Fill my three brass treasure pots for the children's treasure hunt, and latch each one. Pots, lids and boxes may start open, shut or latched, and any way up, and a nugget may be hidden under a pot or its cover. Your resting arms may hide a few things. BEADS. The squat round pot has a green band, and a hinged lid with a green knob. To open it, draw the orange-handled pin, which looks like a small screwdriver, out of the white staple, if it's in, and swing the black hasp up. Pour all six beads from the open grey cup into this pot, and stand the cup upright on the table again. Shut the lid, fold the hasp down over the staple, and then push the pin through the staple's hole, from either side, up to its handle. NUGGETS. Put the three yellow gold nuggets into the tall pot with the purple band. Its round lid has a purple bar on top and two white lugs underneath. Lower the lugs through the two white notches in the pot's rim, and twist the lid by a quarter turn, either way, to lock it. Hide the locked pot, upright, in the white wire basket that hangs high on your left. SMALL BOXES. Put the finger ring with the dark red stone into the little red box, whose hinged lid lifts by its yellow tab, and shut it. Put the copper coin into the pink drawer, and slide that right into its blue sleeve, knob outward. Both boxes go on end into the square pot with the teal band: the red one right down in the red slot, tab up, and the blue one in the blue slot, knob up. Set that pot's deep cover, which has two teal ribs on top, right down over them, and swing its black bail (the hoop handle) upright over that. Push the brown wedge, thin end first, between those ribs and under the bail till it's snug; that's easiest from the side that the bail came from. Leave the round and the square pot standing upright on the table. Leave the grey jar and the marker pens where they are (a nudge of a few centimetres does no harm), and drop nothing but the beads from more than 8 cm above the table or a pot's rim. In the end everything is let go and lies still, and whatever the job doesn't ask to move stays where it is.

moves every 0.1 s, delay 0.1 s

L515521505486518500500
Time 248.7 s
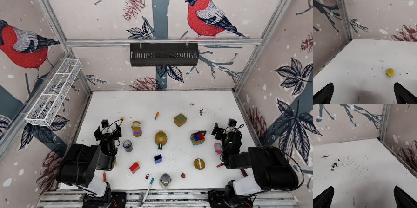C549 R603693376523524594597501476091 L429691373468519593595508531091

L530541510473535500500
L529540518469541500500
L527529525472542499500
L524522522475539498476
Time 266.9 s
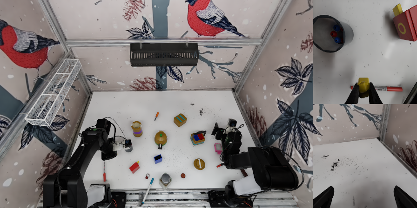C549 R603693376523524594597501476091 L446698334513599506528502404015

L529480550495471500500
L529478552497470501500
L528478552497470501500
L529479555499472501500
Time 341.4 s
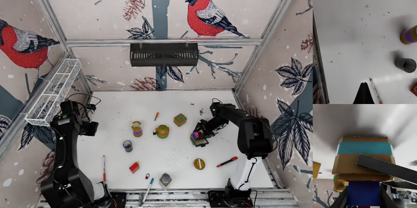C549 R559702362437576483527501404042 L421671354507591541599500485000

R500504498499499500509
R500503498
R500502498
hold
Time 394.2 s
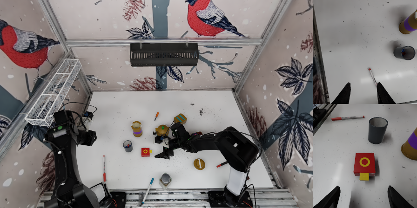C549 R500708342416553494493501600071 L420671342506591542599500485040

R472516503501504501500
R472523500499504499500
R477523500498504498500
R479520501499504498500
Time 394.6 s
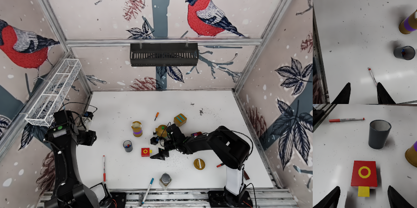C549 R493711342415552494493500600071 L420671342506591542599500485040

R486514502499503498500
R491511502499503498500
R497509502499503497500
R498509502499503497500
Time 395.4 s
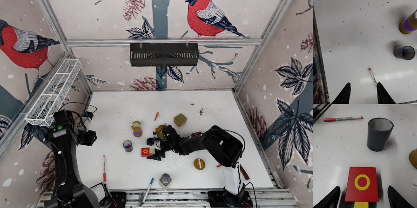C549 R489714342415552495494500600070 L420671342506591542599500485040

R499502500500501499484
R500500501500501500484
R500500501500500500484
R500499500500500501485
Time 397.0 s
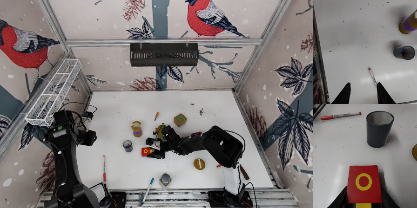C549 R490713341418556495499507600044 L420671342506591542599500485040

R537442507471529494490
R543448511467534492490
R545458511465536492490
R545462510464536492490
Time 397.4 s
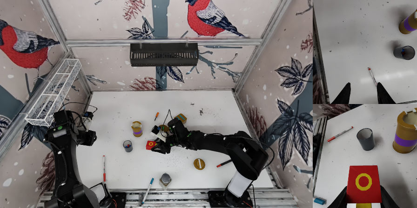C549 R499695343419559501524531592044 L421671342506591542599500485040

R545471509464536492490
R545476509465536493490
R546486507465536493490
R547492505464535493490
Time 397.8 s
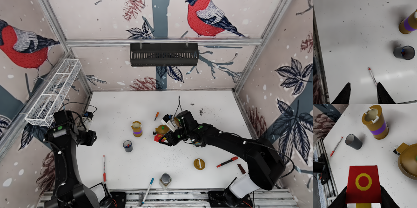C549 R511685348425565508554554564044 L421671342506591542599500485040

R547494505464535493490
R546494504465535493490
R545494503466535493490
R545494501466534493490
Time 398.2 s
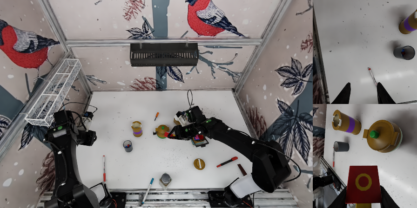C549 R523685351432573509573565521044 L420671342506591542599500485040

R545494501466534493490
R545495501465534493490
R545499500464534492490
R544503498462534492490
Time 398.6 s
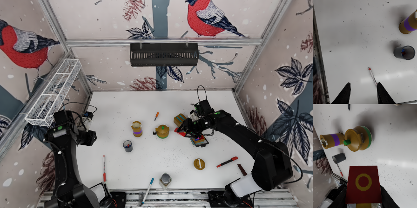C549 R536681355439579508575561476044 L420671342506591542599500485040

R544506496461534492490
R544505495461533493490
R544505495461533493490
R543505494461533493490
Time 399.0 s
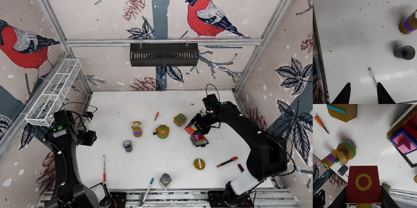C549 R548682360445584502563542434044 L420671342506591542599500485040

R541506499464532494490
R540507504468531495490
R534516499472525496490
R527524492475519496490
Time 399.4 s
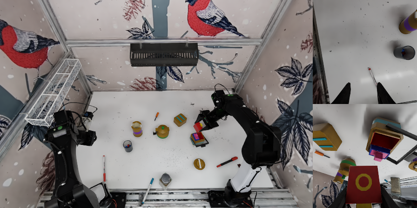C549 R561684367448585496538519409044 L420671342506591542599500485040

R516520484480511497490
R508512482485506498490
R505505482489503498490
R504503482490502498490
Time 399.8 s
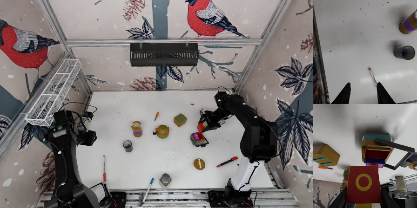C549 R565688368448585492527508404044 L420671342506591542599500485040

R504503482491501498490
R504503482491501498490
R504503483492501498490
R504502486493501499490
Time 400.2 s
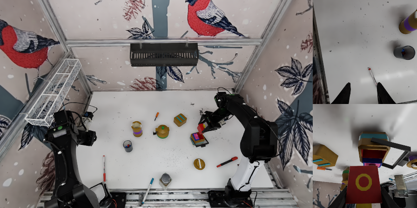C549 R565689367448585490527504404044 L420671342506591542599500485040

R503501491496501499490
R501499496
hold
R499498500
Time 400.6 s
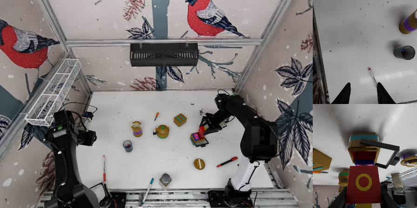C549 R566689364449585485525499403044 L420671342506591542599500485040

R499498500
R499498500
R499498501
R499497501
R500497501
R500497501
R500498501
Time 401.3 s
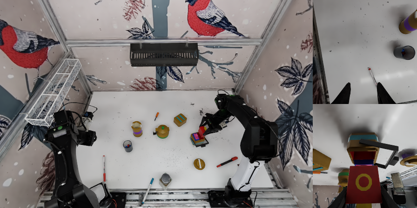C549 R566689364449585485525498403044 L420671342506591542599500485040

hold
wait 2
R501499502499498500490
R503498502498496500490
R503498502498497500490
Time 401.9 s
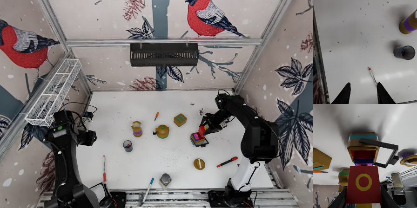C549 R566689363449585486526499403044 L420671342506591542599500485040

R502500502498497500490
R502510503
R502516505499498500490
R502521506
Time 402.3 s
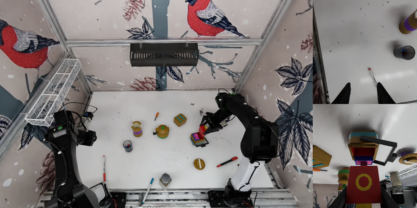C549 R566687364449585485527499404044 L420671342506591542599500485040

R502524506
R500525501498499500490
R498525499497499500490
R498519499
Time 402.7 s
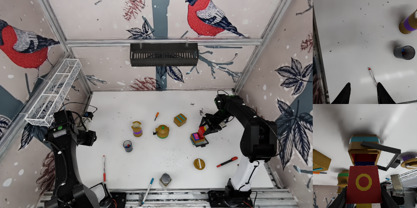C549 R566691364449585485527499404044 L420671342506591542599500485040

R499515501
R500512502
R500511501
R500511500
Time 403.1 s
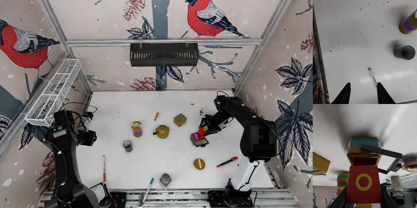C549 R566693364449585485527500404044 L420671342506591542599500485040

R500511500497499500490
R500509500
R500506500
hold
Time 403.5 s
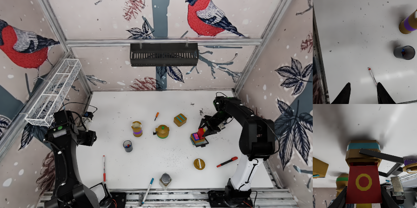C549 R566695364450585483527497404044 L420671342506591542599500485040

hold
hold
R500500499500500500490
R499501499500501500490
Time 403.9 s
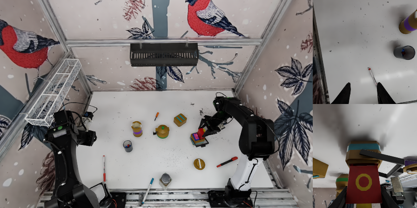C549 R566696364450585483528497404044 L420671342506591542599500485040

hold
hold
R500501502
R500503503
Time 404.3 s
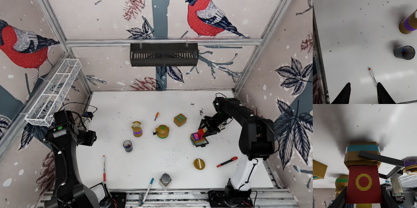C549 R566697364450585483528497404044 L420671342506591542599500485040

R500505501
R500506499
R500506499
R500505499
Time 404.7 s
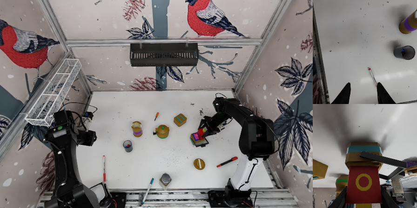C549 R566697364449584483528498404044 L420671342506591542599500485040

R501502501
R500501500
R500501500
hold
R501506502
R501510503501501500490
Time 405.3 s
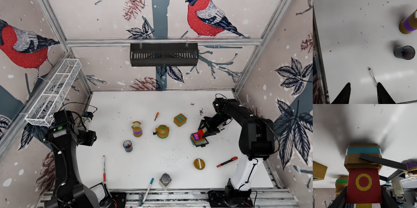C549 R566698364449584483527498404044 L420671342506591542599500485040

R500514502500501500490
R500515500499501500490
R500511500
R501506501
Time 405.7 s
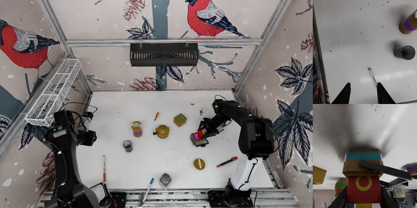C549 R566701364449585484527498404044 L420671342506591542599500485040

R500503501
hold
R500502500499500500514
R501502500499500500512
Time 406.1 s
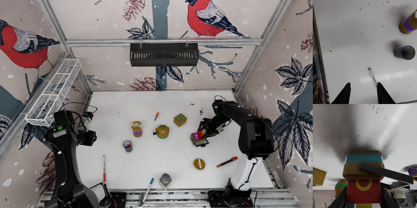C549 R566702364449585484527498404045 L420671342506591542599500485040

R501501500499500500509
R500501500
hold
hold
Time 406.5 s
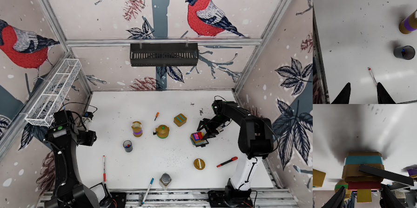C549 R566703364449584483527497404055 L420671342506591542599500485040

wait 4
R505482498501495499500
R509466497502489498500
R504462506509478496500
R497467512514469495500
R491480514517462493500
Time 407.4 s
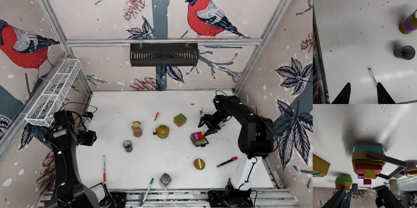C549 R567694367453587484537503407055 L420671342506591542599500485040

R486489514517458493500
R486494515518458492500
R488495518520458492500
R488497520521458492500
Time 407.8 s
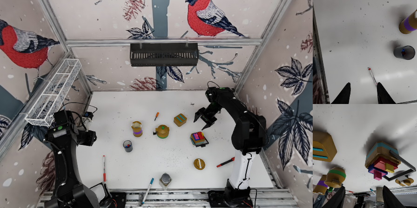C549 R562690373464592484569514429055 L420671342506591542599500485040

R487498522521457493500
R486499524522457493510
R485499526522457493510
R484498529524457493520
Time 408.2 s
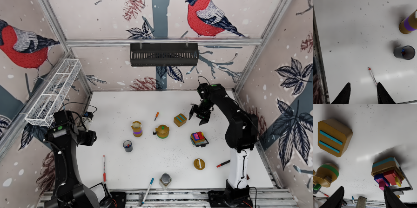C549 R557690379475596489591520465062 L420671342506591542599500485040

R482497534526456493515
R481500536527456493518
R479501539528456494510
R478507539528457494507
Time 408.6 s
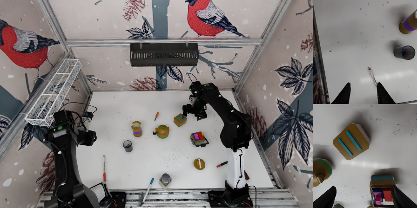C549 R552690385483599499598517508086 L420671342506591542599500485040

R478511540529457494500
R480519530524461494500
R482526520518466494500
R487516515513477496500
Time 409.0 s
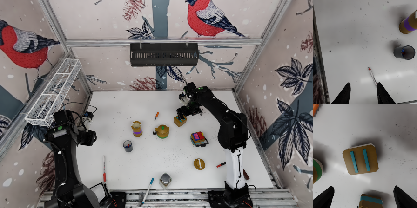C549 R547696392485598512588508547090 L420671342506591542599500485040

R490506515511486498500
R494499514509492500500
R495499511507495500500
R496499508505496500500
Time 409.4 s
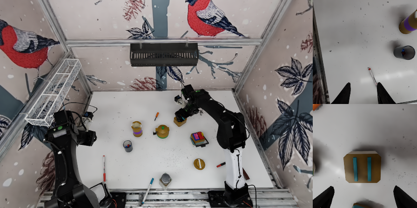C549 R545699394485598515580503559090 L420671342506591542599500485040

R496499506505497500500
R497499505504498500500
R497499503
R498496503
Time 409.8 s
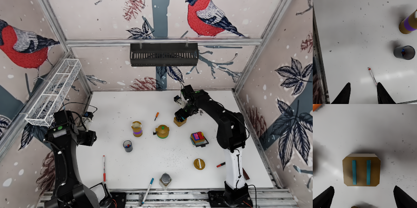C549 R544700395485597518579501561090 L420671342506591542599500485040

R499496502
R500497500
R500497500
R500497499
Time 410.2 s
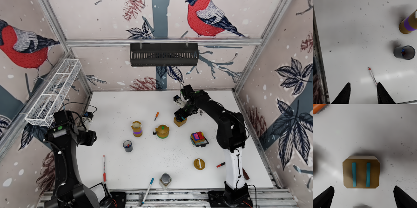C549 R544700396485597519578500562090 L420671342506591542599500485040

R500497499
R500497499
R500497499
R500497499
R500497499
R500497499
R500497499
R495512504501501501500
R489528509503501502500
R489538508501501501500
R491542508
R494534508
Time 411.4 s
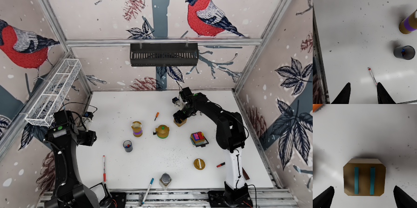C549 R542704396484597520578500562090 L420671342506591542599500485040

R498528506
R499520505
R499516504
R500516503497501499500
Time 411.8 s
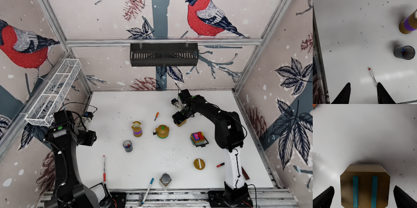C549 R541708397484596522578499562090 L420671342506591542599500485040

R500517502497501499500
R500515502497501499500
R500506503
R499497504
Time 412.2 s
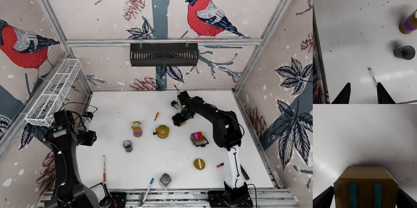C549 R541713396485597518578501562090 L420671342506591542599500485040

R499494505
R500496503
R501498501
hold
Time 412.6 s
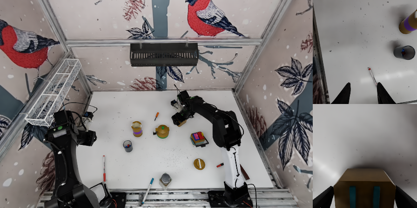C549 R540712397485597519579500562090 L420671342506591542599500485040

R501499500500500500492
R501499500500500500492
R501499500500500500484
R501499500500500500484
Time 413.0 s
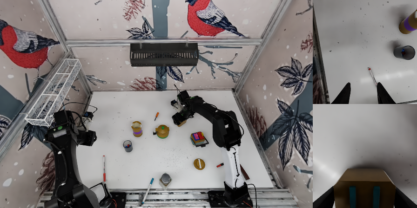C549 R540712397485597519579500562080 L420671342506591542599500485040

R500499500500500500486
R500499499500500500492
R500499499500500500492
R500500500500500500493
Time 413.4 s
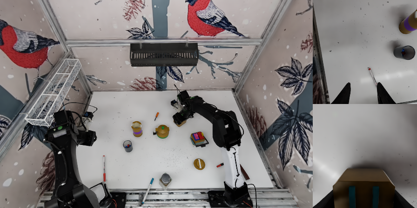C549 R540712397485597519579500562072 L420671342506591542599500485040

R500500500
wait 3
R502481500500503500490
R503462500500505500490
R513453485501510501490
R524452469501515501490
R539458444499519500490
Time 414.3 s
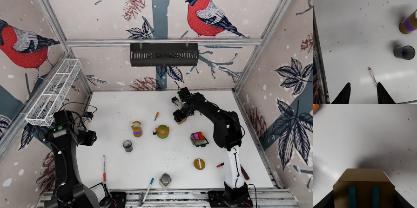C549 R542705396485597520582500558072 L420671342506591542599500485040

R546462434498522499490
R547466437500523500490
R545468443503523501490
R537487452502518500490
